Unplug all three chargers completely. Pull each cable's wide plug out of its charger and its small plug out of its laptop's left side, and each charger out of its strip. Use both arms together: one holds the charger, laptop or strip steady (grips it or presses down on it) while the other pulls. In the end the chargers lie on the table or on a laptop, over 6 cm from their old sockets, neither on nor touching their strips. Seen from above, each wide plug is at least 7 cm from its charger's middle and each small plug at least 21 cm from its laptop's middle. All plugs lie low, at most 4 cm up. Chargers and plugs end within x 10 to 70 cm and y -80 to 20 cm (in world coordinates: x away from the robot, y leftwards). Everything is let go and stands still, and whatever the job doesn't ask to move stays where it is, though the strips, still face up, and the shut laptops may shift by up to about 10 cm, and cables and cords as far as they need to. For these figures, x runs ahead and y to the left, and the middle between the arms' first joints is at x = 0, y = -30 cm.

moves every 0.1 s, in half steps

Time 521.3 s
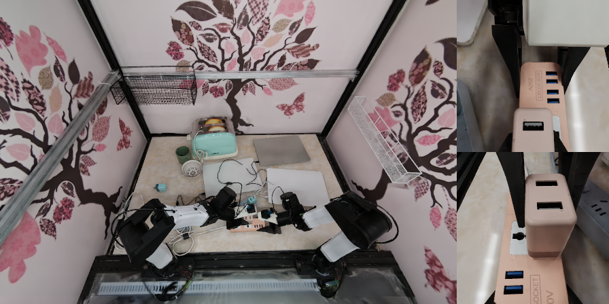C550 R529717323414551496496500600049 L519708325573569504505500400026

R550572467477514463490 L515424521516504477490
R550572467477514461490 L506422518516504479490
R537554477483510471490 L485418511510504484490
R526538486487508480490 L466418506506502491490
R515518491494502490490 L451442498499502502490
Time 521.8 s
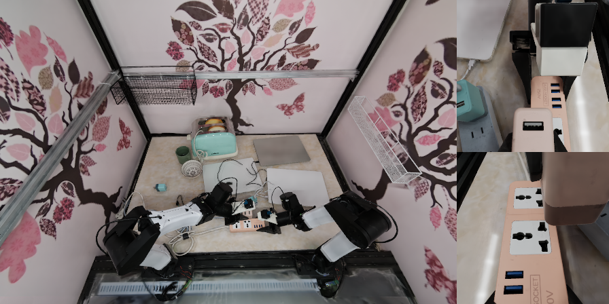C550 R529717323414551496496500600049 L517697327577564508507505400026

R500498500500498500490 L442480477490504514490
L454506471486504515490
L467510475489504510490
R504502499 L482504483493504504490
R504502499 L488498489496504501490
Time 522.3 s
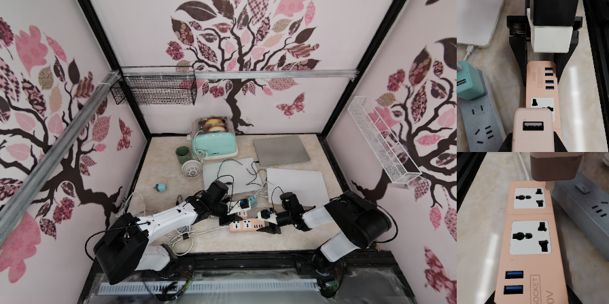C550 R529717323414551496495500600049 L512697325572569506506501400026

L490496491
L491494494
L495494495
L497496495
L499500496
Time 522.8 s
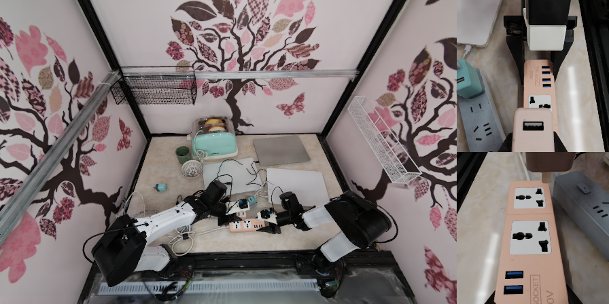C550 R529717323414551495495500600049 L511696324573568504505500400026

hold
hold
hold
hold
L482506499494500507490
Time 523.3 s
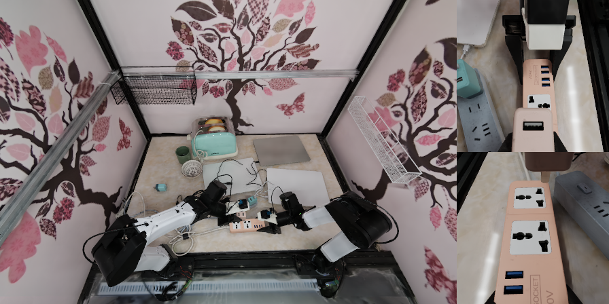C550 R529717322414551495495500600049 L511696324573569503505500400026

R501498498 L464510497490498516490
R501496498498500499514 L427506504484498529490
R502496499498500499510 L403498508481500541490
R505492497496500499523 L371484527485502550490
R504484499498500501513 L353482532485504556490
